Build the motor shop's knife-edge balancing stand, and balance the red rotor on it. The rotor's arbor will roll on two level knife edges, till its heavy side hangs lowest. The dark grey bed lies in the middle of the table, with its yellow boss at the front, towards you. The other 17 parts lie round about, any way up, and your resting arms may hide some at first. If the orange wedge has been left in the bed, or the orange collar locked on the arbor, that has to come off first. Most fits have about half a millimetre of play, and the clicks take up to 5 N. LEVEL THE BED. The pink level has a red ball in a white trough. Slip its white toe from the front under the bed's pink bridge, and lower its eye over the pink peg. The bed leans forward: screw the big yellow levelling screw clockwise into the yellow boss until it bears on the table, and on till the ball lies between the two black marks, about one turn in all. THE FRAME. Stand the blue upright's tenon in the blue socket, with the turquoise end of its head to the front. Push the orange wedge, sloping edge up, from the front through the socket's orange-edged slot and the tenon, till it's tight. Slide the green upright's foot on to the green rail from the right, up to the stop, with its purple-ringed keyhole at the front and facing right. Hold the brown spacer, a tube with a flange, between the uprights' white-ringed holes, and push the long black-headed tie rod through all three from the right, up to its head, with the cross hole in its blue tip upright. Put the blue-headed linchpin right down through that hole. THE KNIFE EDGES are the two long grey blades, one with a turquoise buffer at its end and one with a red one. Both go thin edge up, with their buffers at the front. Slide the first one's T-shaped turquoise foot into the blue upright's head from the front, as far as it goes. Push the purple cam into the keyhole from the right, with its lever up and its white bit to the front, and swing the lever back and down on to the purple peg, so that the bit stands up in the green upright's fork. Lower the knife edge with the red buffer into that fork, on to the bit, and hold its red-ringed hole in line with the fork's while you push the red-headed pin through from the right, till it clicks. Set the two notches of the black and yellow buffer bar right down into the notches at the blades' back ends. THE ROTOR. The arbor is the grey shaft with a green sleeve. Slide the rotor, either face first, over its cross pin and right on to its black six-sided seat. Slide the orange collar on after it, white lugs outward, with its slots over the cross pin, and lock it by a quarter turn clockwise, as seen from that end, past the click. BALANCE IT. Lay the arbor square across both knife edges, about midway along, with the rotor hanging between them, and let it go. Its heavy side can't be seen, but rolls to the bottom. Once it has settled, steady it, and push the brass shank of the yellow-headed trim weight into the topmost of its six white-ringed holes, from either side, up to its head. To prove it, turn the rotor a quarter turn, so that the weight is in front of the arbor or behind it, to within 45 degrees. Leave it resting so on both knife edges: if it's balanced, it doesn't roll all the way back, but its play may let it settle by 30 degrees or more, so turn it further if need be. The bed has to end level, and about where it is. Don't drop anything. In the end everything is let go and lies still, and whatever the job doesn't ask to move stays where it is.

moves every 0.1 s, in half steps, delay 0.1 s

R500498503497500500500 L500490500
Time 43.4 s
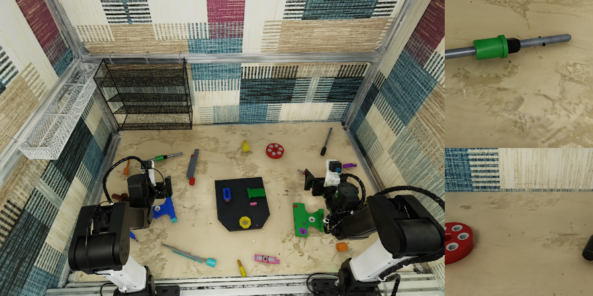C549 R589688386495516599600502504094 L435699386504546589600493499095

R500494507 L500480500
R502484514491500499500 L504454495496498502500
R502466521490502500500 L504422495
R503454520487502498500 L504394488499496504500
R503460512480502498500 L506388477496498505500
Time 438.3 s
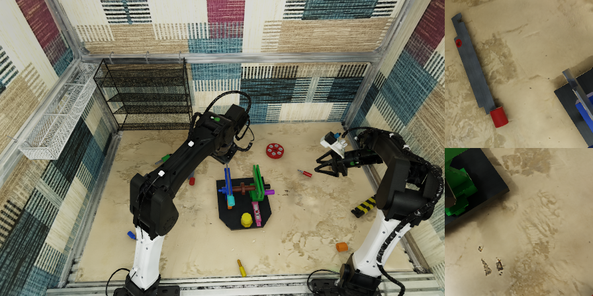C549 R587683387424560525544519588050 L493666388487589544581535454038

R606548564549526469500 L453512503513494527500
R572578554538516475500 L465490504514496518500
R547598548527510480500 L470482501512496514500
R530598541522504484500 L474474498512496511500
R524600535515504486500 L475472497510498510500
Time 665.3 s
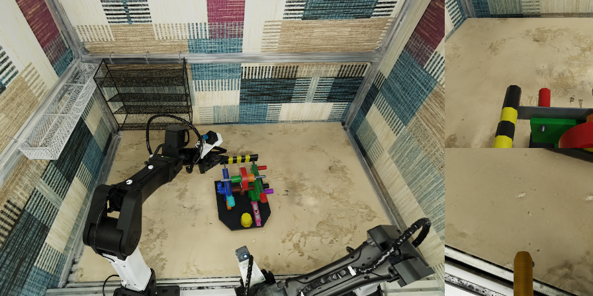C549 R516689298484579560592490538015 L502663386593525527525513404026

R514496539462462443490 L469472458521524464500
R507500535457456450490 L465484445521526471500
R505502534452452453490 L464492437519526477500
R503500534450450464490 L462504436519522484500
R500494534447446471490 L461516435518518488500
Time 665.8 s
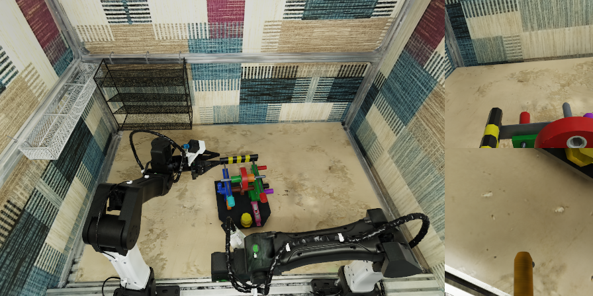C549 R517688311501592539581476554015 L496662379599503517516517403026

R500488537446444483490 L469538448515512493500
R498484538445440490490 L476558461510508497500
R497478542446438500490 L488572476501506498500
R496474544449438510490 L492576487496502499500
R498468548453436520490 L494564491
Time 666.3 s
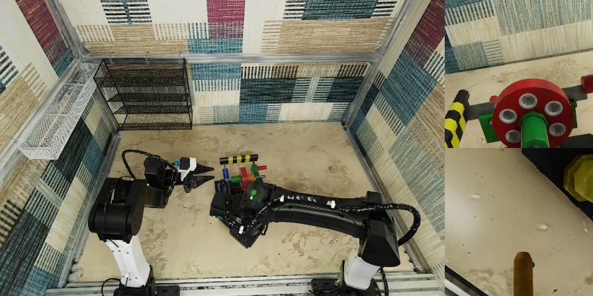C549 R518684325502599512564490576015 L491672371600499510510520402026

R499464549456436527490 L494548491496498499500
R501458550463436538490 L493528493
R500456552468438544490 L494516495
R504452552477438550490 L495510496
R505446555483440554490 L495508496
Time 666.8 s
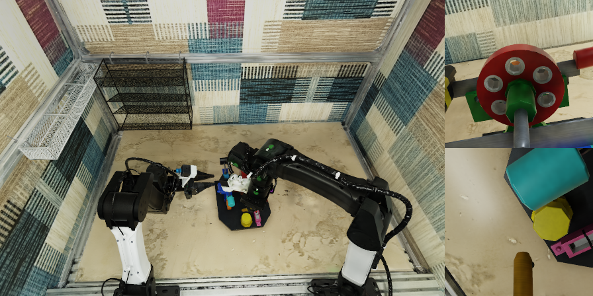C549 R521677342486599491541514590015 L491679370600499509509519402026

R509444556491442557490 L495510496493496500500
R512440558498446560490 L495510496493496500500
R517438554506448561490 L495510496493496500500
R520434554512450563490 L496508499494496501500
R523432554520454561490 L496506502
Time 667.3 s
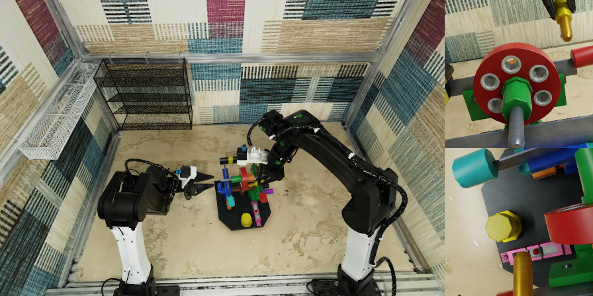C549 R529667360461591485513521597015 L491680369600499509509518402026

R526430553524458562490 L498504503
R530432564535466557490
R532432575542472555490
R515458572539482545490
R496482566534488539490
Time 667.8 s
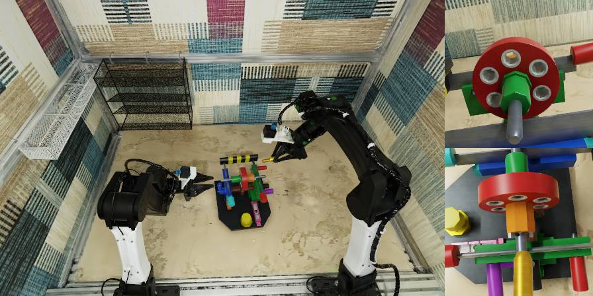C549 R542657376440580496496503600015 L490681369600499509509516402026

R463530530516488529490 L499496502
R440566498504486522490 L500494500
R435572473496488516490 L500494500
R432552461497488518490 L500494500
R443516466502492518490 L500494500
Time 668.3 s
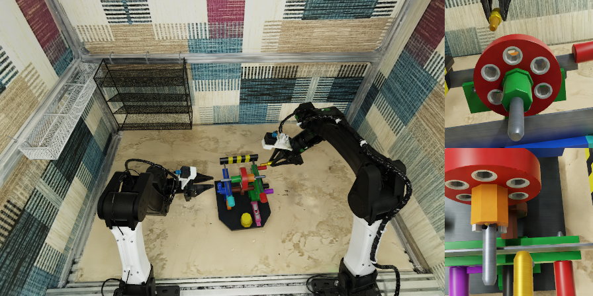C549 R540673379436577493493503600015 L490681370600499510510515402026

R455496470504494518490 L500494500
R465478480506494519490 L500494500
R470472481504494518490 L500496500
R472468485504494518490
R473466483503494517490
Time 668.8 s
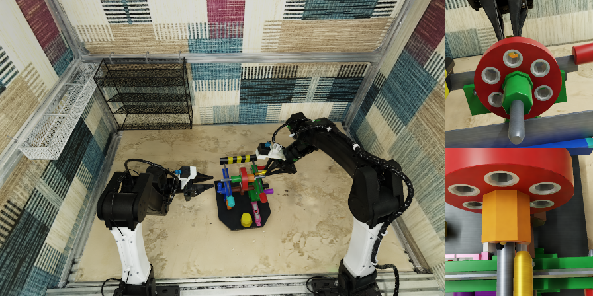C549 R536679376436576492492504600015 L490681370600499510510516402026

R474466481503494517490
R474466481503494517490
R474466481503494517490
R477468484502494514490
R485476489501496513490
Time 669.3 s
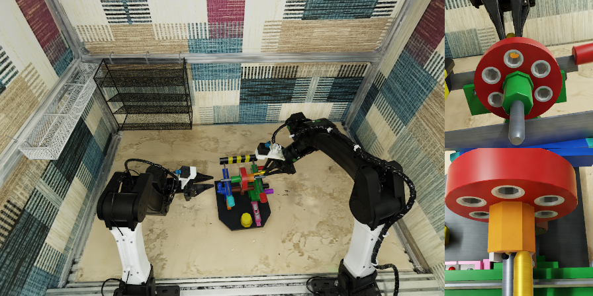C549 R535677375434575492490502600015 L490681370600499510510516402026

R489488495499498509490
R494498498
hold
R502504501
R502504501
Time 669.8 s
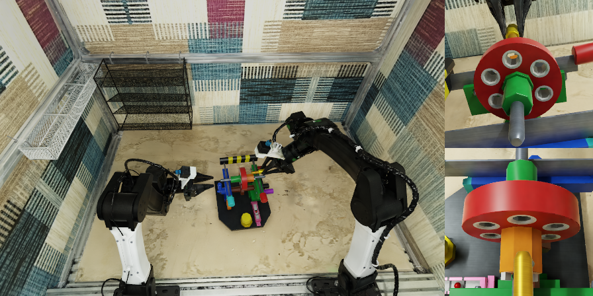C549 R533674374430571491489501599015 L490681370600499510510516402026

R503504502
R503504502
R502504501
R503504500
R502504501
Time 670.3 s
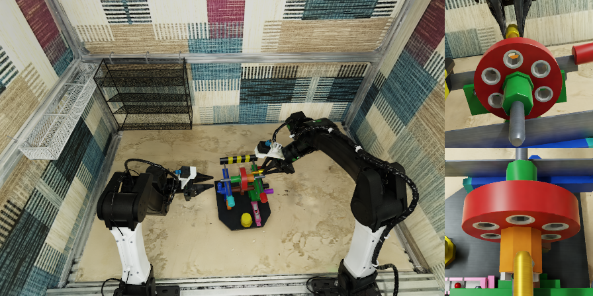C549 R533674374430571491489501599015 L490681370600499510510516402026

R502504501
R503502502
R502504501 L509500501
L518500503
R500504500 L531500505
R498504499 L540500506
R498504499 L538500505
R496504499500502500490 L533504506
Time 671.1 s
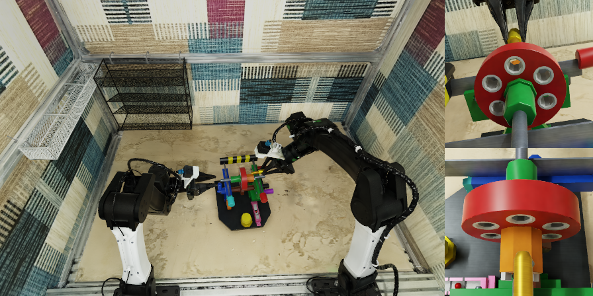C549 R533674374430571491489502599015 L493680370599499510510518402026

R494504498 L527506507
R494502498 L523506506
R493498500 L524506505
R494496501503502502490 L524506505
R496496499 L524508505
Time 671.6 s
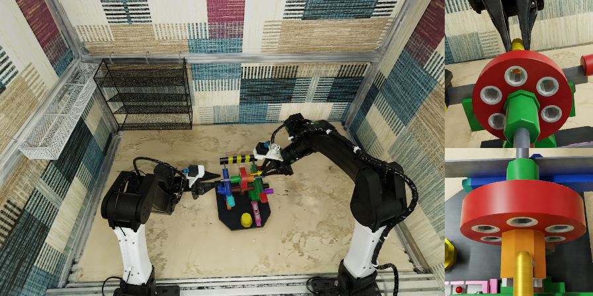C549 R532676373430571491490503599015 L497680371599499511511518402026

R497494498 L525508503
R496492499 L522508504
R496494499 L518510503
R497494498 L513510502
R498494499 L512510501
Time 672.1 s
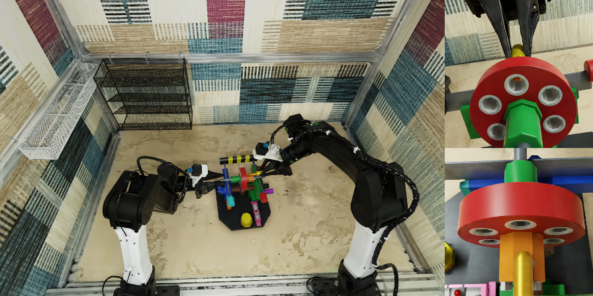C549 R531676373429570491491503600015 L499679371599499511511518402026

R498492499 L512510501
R498494499 L510510500
R498494499 L507510500
R500496500 L504510501
L502508501
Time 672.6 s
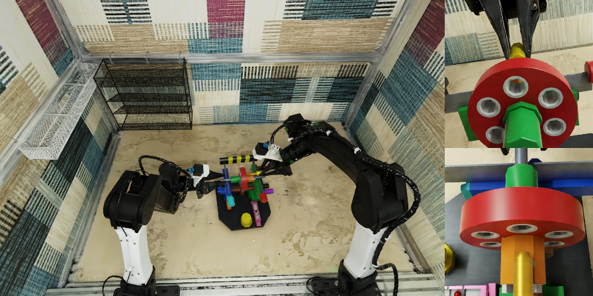C549 R531675373429570492491502600015 L500680371599499511511518402026

L502506501
hold
hold
L501500498501500498474
L501500498501500498474
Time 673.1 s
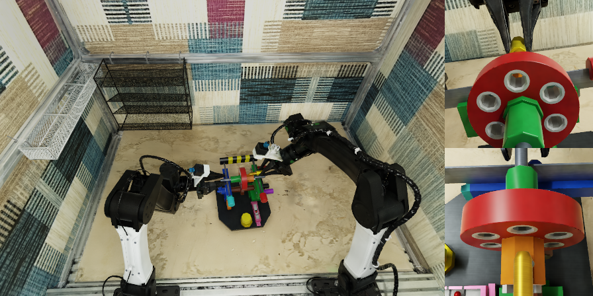C549 R531675373429570492491502600015 L501681371599500511510516402018

L500498500501500498490
L498498499501500498491
L498498499500500500491
hold
hold
